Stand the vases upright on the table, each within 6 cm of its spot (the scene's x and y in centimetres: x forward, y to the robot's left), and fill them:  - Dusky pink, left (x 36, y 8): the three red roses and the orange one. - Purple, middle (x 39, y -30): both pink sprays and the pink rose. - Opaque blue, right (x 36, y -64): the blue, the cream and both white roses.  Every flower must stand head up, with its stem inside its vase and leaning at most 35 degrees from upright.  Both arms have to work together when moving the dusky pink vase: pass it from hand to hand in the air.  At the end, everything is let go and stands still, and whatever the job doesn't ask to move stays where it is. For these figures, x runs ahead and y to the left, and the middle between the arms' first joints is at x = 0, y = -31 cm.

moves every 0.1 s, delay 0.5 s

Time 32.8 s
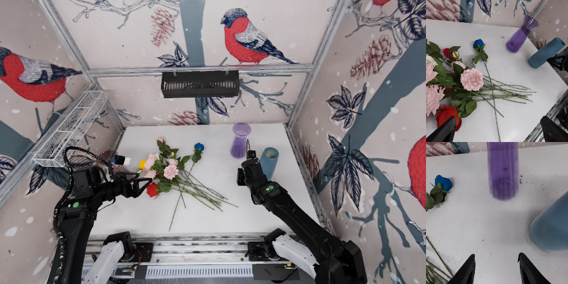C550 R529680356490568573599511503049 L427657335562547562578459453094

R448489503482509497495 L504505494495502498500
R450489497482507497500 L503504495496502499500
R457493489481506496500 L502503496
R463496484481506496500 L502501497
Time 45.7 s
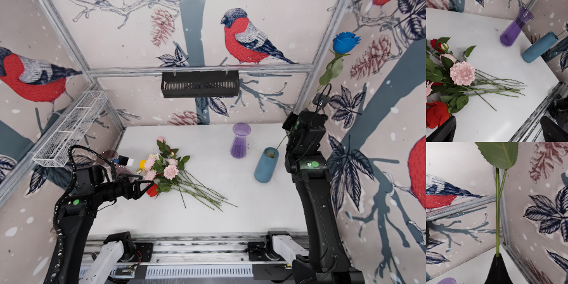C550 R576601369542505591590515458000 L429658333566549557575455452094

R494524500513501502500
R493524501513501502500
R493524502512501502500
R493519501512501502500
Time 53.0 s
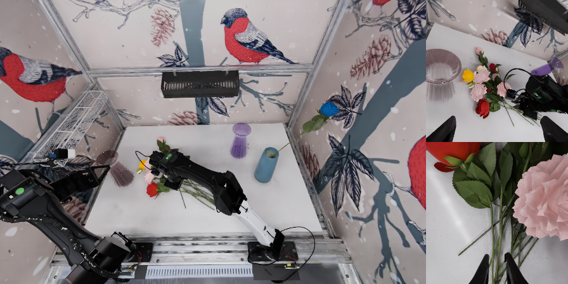C550 R451698348493599513531490595021 L394636332531547582589455492094

R494523509503500502500
R495523508503500502500
R495521508503500502500
R495519507
R496516507502500501500
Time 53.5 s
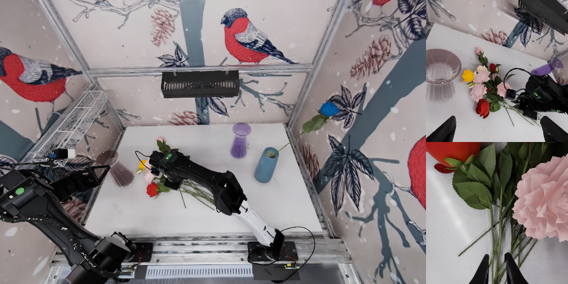C550 R450699348492599513531490595021 L394636332531547582589455492094

R498517505
R499514504
R501513503
R500509503
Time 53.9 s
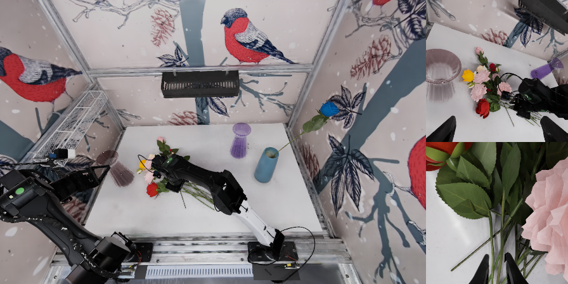C550 R450707349493599513531490595021 L394636332531547582589455492094

R500508503
R500508502
R501508502
R501508501
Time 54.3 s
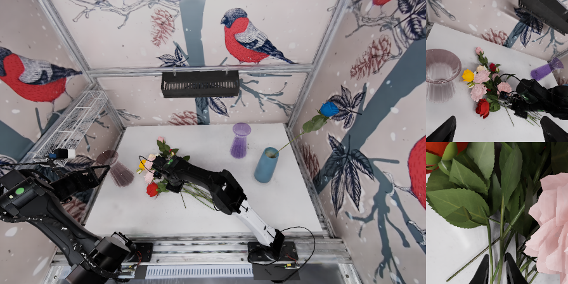C550 R449709350491599514531490595021 L394636332531547582589455492094

R502507501
R502505501
R501505501
R501505500
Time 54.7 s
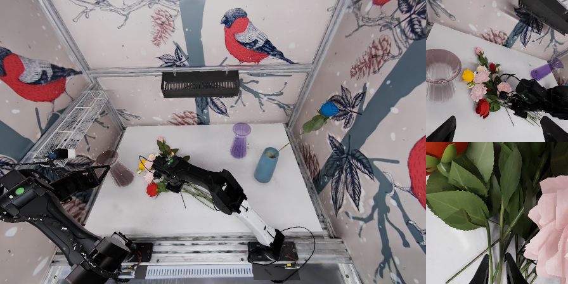C550 R449710350491599514531490595021 L394636332531547582589455492094

R501504500
R501504500
R501503500
R500502500
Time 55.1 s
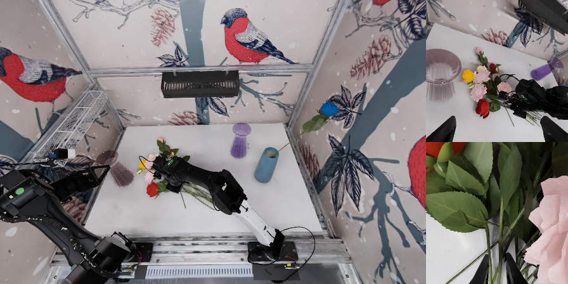C550 R449710351491599514531489594021 L394636332531547582589455492094

hold
hold
hold
R500498500
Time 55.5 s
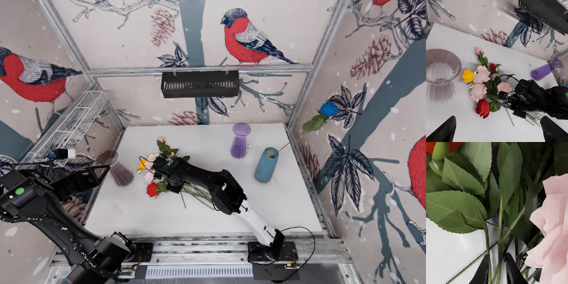C550 R449711351491599515531489594021 L394636332531547582589455492094

hold
hold
hold
hold
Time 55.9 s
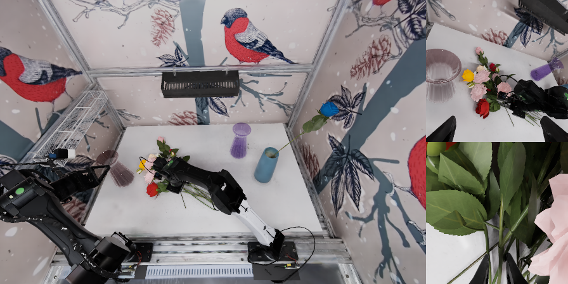C550 R450712351492599514531489594021 L394636332531547582589455492094

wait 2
R500499500500500500479
R499499500500500500479
R500499500500500500493
hold
R500499499
R500499498
R494492495499501503496
R488484492499501505496
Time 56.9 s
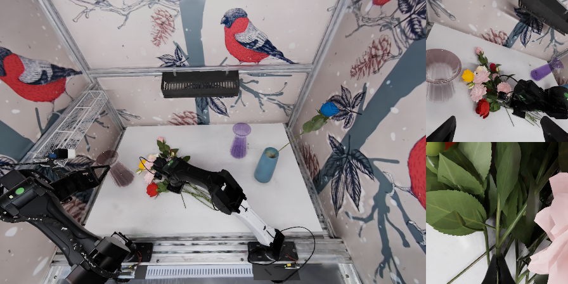C550 R450712351492599514531489594004 L394636332531547582589455492094

R482476490499500508496
R477468489500499511496
R472462484501497513496
R469456480502495515496
R464443480504493519496
R462431482506492523496
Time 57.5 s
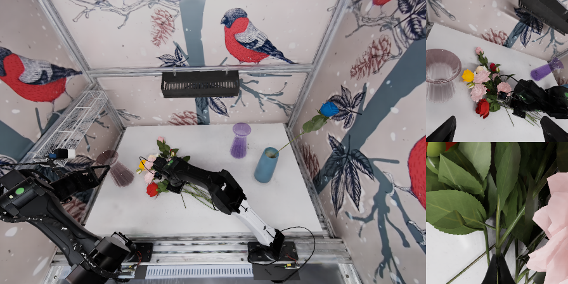C550 R449711351492599514531489594004 L394636332531547582589455492094

R460417487509490527496
R460409490510489530496
R469407496511490530496
R478407501512492530496
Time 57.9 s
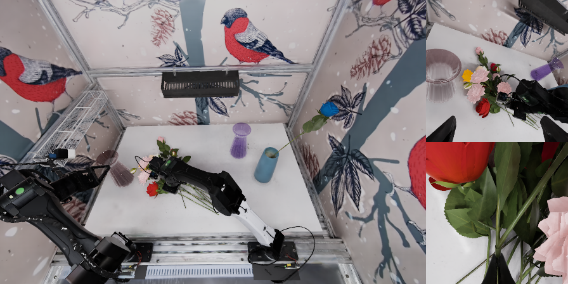C550 R444707348486598514529491595004 L394636332531547582589455492094

R497416512511499525496
R513426521509504520496
R528434533508510516496
R540438542507514514496
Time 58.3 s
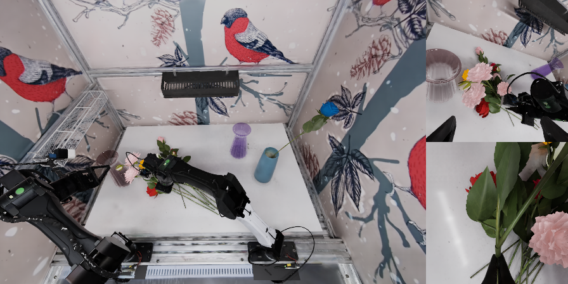C550 R436691344468593517524490597004 L394636332531547582589455492094

R546437544508516513496
R548435542509517514496
R549434539509517514496
R550436538509517514496
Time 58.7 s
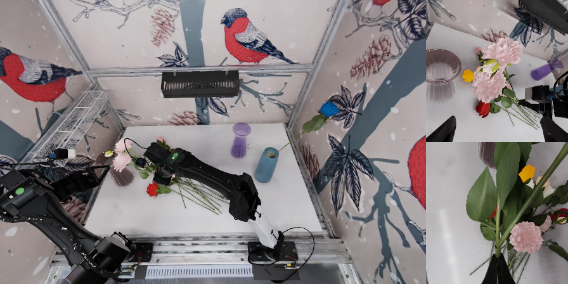C550 R437671347452584525525486596004 L394636332531547582589455492094

R550436539510517514496
R550434539511517515496
R549428539513517517496
R549422537515517518496
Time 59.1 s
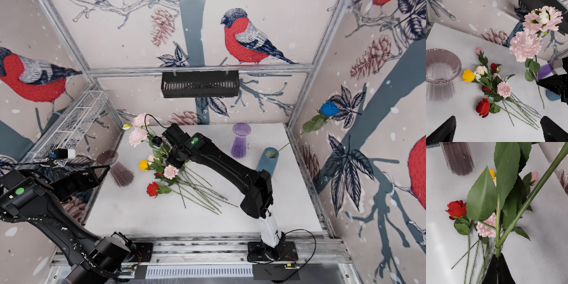C550 R452657362450578537541483590004 L394636332531547582589455492094

R550418536517517519496
R550417535519517519496
R551418534520516519496
R550416535522516520496
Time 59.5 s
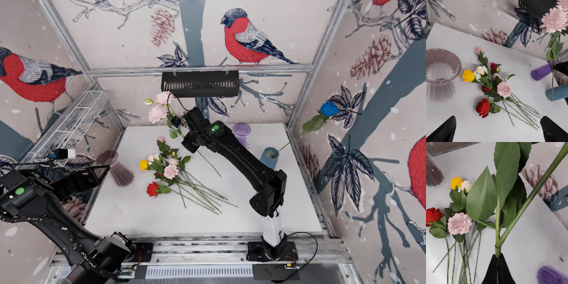C550 R469645377453572551558482579004 L394636332531547582589455492094

R551414535524516520496
R551413535525515520496
R551420538526514519496
R550429542525514517496
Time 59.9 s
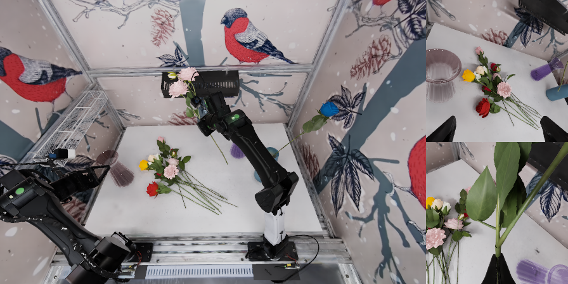C550 R488629392458561567575482563004 L394636332531547582589455492094

R544449546522512515496
R538460546520510512496
R528472538516506510496
R521473529515504508496
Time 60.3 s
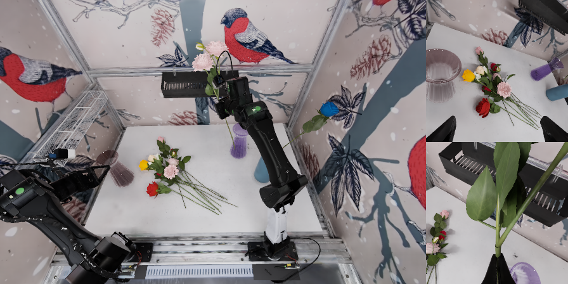C550 R506612402464545582587483547004 L394636332531547582589455492094

R509471515513501507496
R501468506513499506496
R496466501513498506496
R495469500512498505496
